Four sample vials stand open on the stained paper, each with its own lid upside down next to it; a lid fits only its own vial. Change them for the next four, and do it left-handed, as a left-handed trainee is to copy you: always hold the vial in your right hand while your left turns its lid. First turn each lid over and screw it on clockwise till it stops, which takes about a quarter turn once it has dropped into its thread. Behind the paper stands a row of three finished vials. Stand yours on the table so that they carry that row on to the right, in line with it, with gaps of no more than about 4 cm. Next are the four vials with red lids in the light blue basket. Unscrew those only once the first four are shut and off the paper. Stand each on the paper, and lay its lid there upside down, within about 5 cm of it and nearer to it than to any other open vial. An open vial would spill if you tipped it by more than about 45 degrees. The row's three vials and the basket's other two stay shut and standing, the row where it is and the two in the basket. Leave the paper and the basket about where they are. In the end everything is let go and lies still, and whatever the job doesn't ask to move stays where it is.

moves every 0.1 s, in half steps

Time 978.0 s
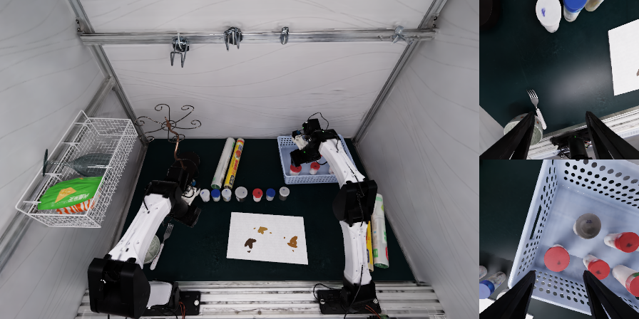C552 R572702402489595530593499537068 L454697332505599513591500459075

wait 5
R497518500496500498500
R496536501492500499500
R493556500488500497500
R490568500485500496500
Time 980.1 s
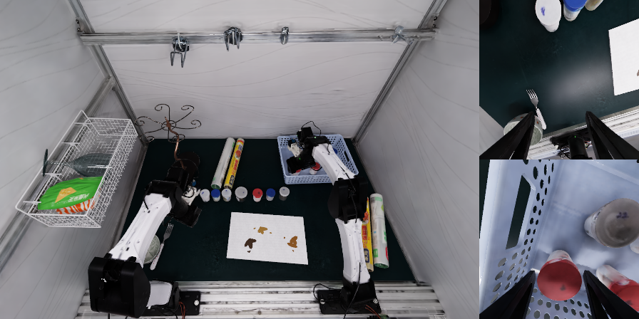C552 R571717402490597522593501537068 L454697332505599512591500459075

R500496500
R500494500
R500494500
R501494502
R503494500
R503494500
R501494502
R500494500
R500494500
R500494500
R500494500
R500494500
R500496500
R500496500
R500496500
R500496500
R500496500
R500496500503500500476
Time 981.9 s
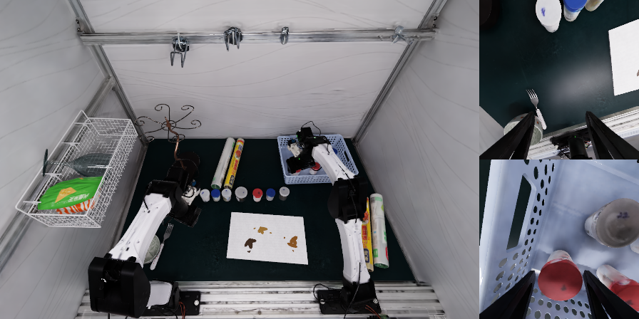C552 R571717402490597523593501537063 L454697332505599513591500459075

R500496500503500500476
R500498500501500502486
R499500506501500502493
R499502506500500500493
R499502506500500500493
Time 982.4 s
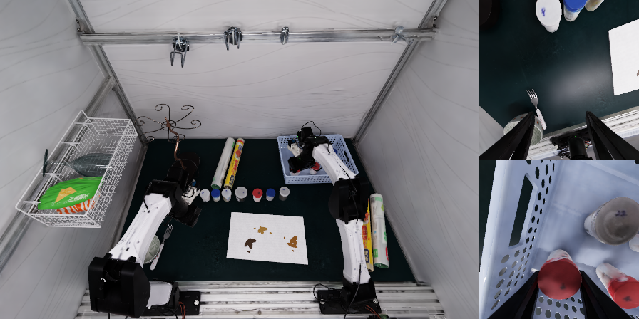C552 R571716402490597523593500537052 L454697332505599513591500459075

R500476503503500500490
R500458500
R500424497507500503490
R499396496515500504490
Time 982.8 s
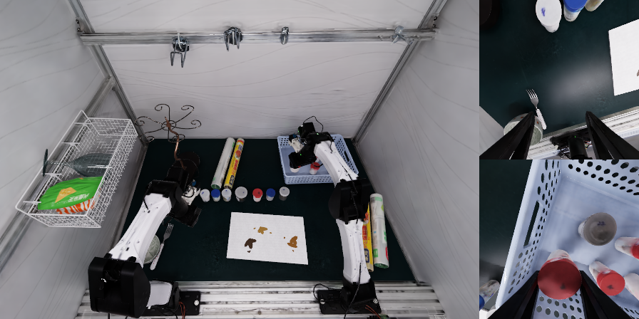C552 R571708404489595528593499537052 L454697332505599513591500459075

R497394485518500504490
R494384482521500505490
R475402466520496503490
R456430455514492502490
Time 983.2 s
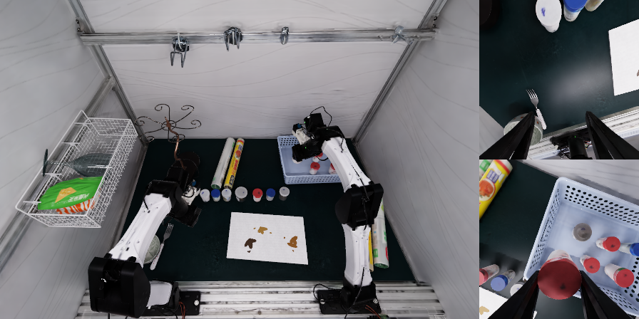C552 R569690401487591539593497538052 L454697332505599513591500459075

R427474432503488500490
R406496424499486498490
R394514411496484498490
R389518407495484496490
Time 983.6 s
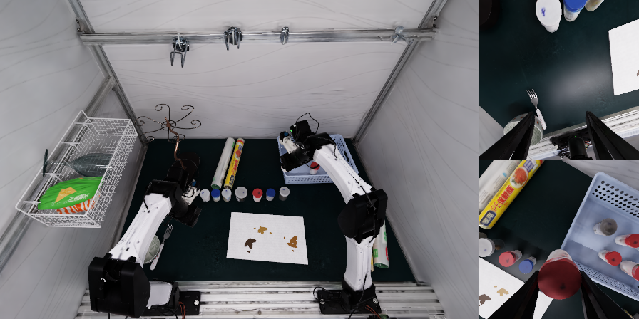C552 R553689386484592535588497548052 L454697332505599513591500459075

R390516405495486496490
R392514408496488498490
R392518405493488497490
R396520403492488496490
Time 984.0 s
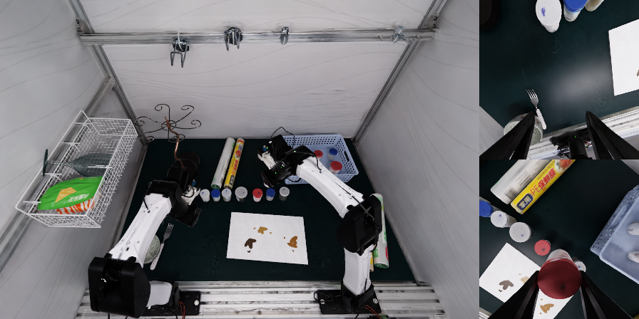C552 R533691370481594529581498558052 L454697332505599513591500459075

R396522403492488496490
R399526398491490494490
R402530398488490494490
R405534398487490492490
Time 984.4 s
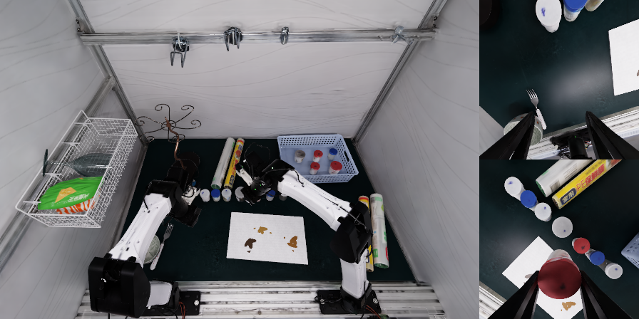C552 R513692352478595524574500567052 L454697332505599513591500459075

R420550417489492491490
R432564436490496490490
R462586464490500490490
R479600485494504492490
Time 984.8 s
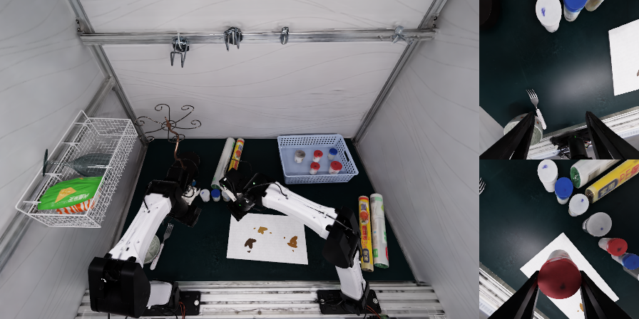C552 R502698340479596519570501571052 L454697332505599513591500459075

R493606500497504492490
R497606507498504494490
R497590512
R497576512
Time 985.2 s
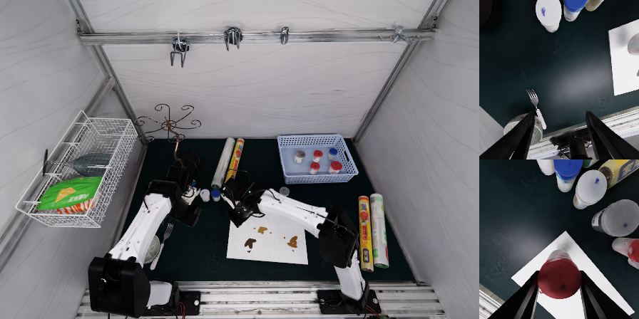C552 R502709340481596518571501570052 L454697332505599513591500459075

R497558512
R500550510
R503544508
R506540505498502494490
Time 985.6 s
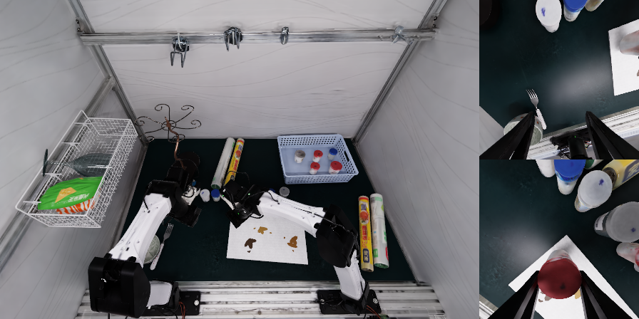C552 R501712341478596519571502570052 L454697332505599513591500459075

R508538504497502492490
R510538503497502492490
R511540502496502491490
R511538502496502491490
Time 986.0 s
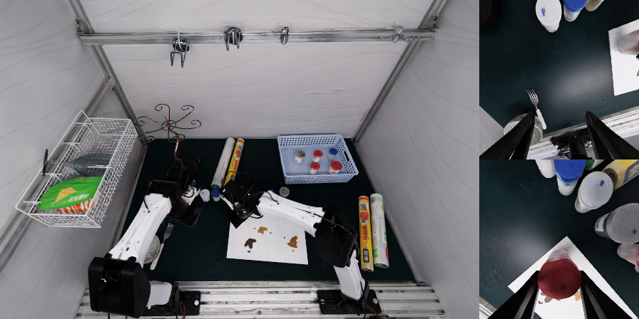C552 R500713341479596519571502570052 L454697332505599513591500459075

R510534500497502492490
R509522499498502494490
R504506499
hold
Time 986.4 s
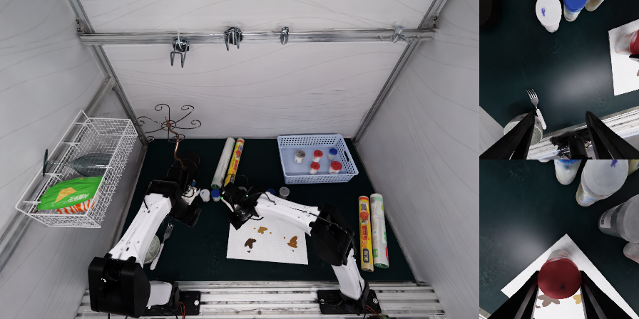C552 R501716340482597518571501570052 L454697332505599513591500459075

hold
R501502502
R501506502
R501506502500500500534
R500506500500500500534
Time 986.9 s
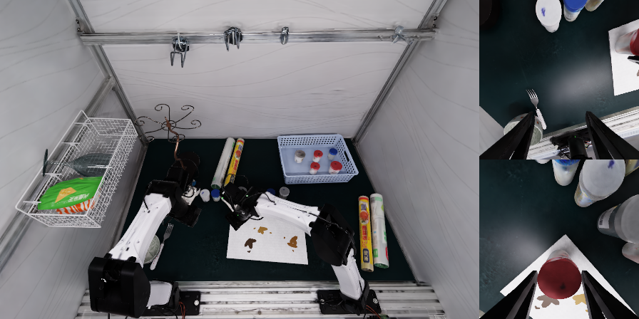C552 R501716341482597519572500570073 L454697332505599513591500459075

R499504498500498500523
R499504498
R500504497
R500504497
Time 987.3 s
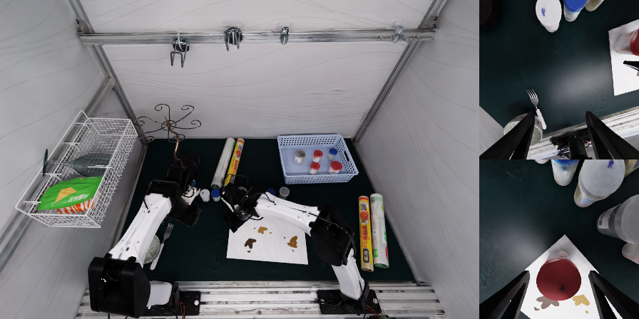C552 R502717341482597519572499570084 L454697332505599513591500459075

R499488496
R498472497
R499446498
R497420500
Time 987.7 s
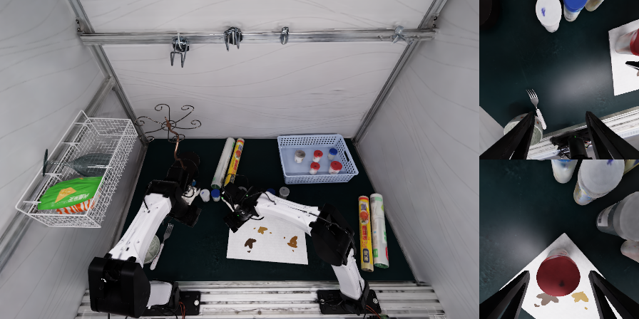C552 R502715341483597518572499570084 L454697332505599513591500459075

R505404494501500504500
R519404482502500506500
R550410467508498514500 L531502505498508501500
R568408461515494524500 L563506512497516502500
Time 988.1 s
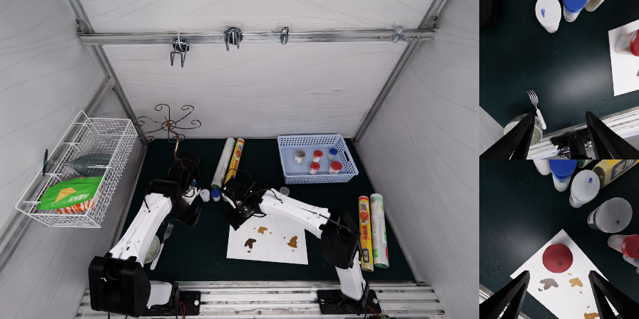C552 R506706338482596519572500570084 L456697333505599512590501457075

R588414486527484545500 L606508517494528505500
R587418526541474567500 L630512520492532506500
R588428567552462586500 L640512523490532507506
R579426589563450598500 L638512521490530510506
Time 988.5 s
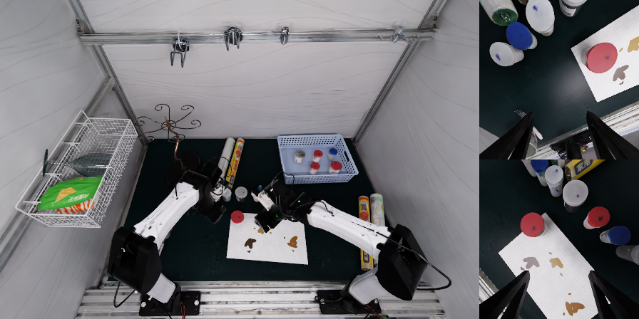C552 R530702339459586529569509572084 L479699337506600507579500439079

R564416597573436605500 L630512517488530511506
R557404592583428608500 L624512512488530511500
R553394580590424608500 L588510503488522511500
R555390566592422604500 L558508498490516510500
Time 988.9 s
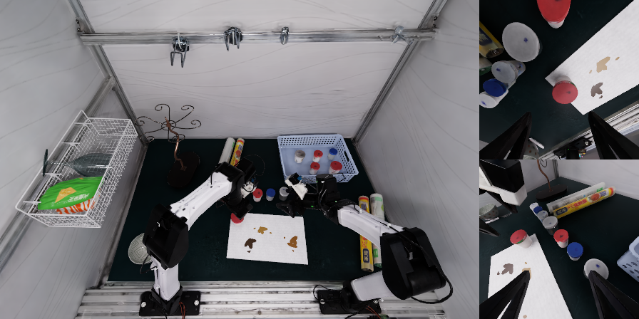C552 R548700357420547538551517584084 L501701342504600503568500427083

R538398536582430584500 L519506489493508510500
R524402510573438563500 L498502487494504509500
R500408483558452540500 L491504484494502509500
R490424473542464521500 L492504489495502506500
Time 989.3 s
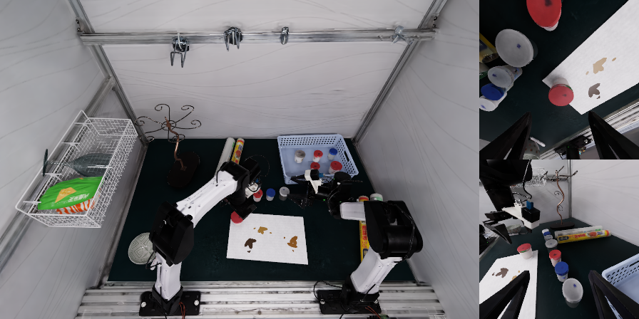C552 R554693364405510529530506595084 L502701341502600502567500426083

R491442474530476511500 L493504490496502505500
R495462479518484504500 L496504491496502505500
R496474484510488503500 L497504492
R496482488507492503500 L498504494
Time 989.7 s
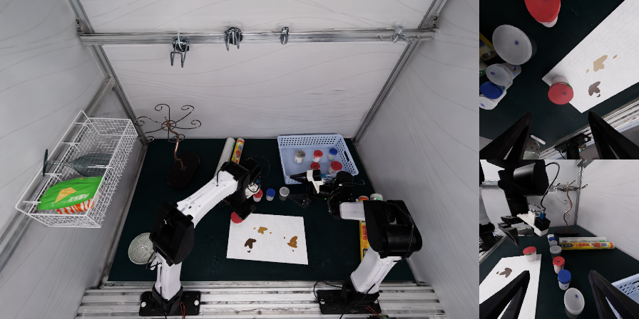C552 R553689362403505523523499597084 L502701340500600500567500425083

R499484491506494501500 L498504497
R499486496
R500492497
R500492500
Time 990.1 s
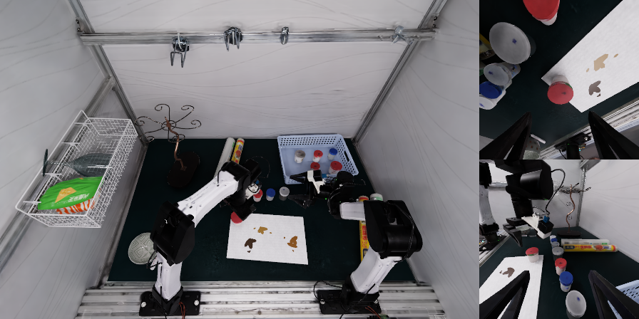C552 R553688361402504520520498598084 L502701340500600500566500425083

R501494502
hold
hold
hold
